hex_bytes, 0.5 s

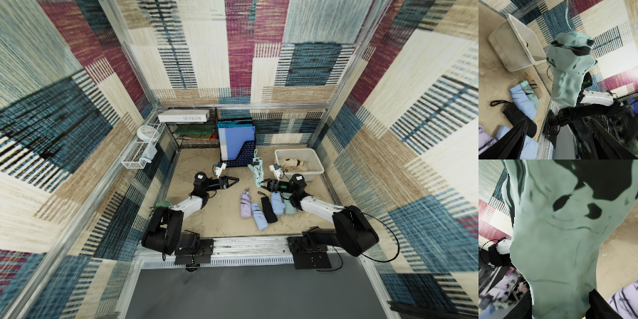R 101 654 367, -99 -2 16, 8 82 57, 45. L -22 655 385, 98 -1 20, 8 -89 -44, 70. Camera 889, -1 78 63, 100 1 0

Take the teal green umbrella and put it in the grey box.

9B593C59F5AF6A9548A2068E7AC8EEB656D16A336A
